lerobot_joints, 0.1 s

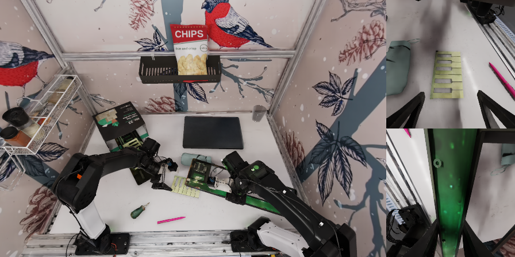R joints 31 59 49 -71 -2 -44, 147 -211 130, 11 11 -99, 96 -28 8, 36. L joints -28 102 58 -31 46 69, 246 40 66, -18 -70 -69, -97 24 2, 89. Camera -131 -52 874, 65 -1 -76, -2 -100 0
{"right_j1.pos": 31.3, "right_j2.pos": 58.6, "right_j3.pos": 49.0, "right_j4.pos": -71.0, "right_j5.pos": -2.2, "right_j6.pos": -43.8, "right_grip.pos": 41, "left_j1.pos": -27.6, "left_j2.pos": 102.4, "left_j3.pos": 58.2, "left_j4.pos": -31.1, "left_j5.pos": 46.3, "left_j6.pos": 69.3, "left_grip.pos": 100}

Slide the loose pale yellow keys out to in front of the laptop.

{"right_j1.pos": 27.5, "right_j2.pos": 51.1, "right_j3.pos": 54.9, "right_j4.pos": -75.8, "right_j5.pos": -4.6, "right_j6.pos": -46.5, "right_grip.pos": 23, "left_j1.pos": -27.6, "left_j2.pos": 102.4, "left_j3.pos": 58.2, "left_j4.pos": -31.1, "left_j5.pos": 46.3, "left_j6.pos": 69.3, "left_grip.pos": 100}
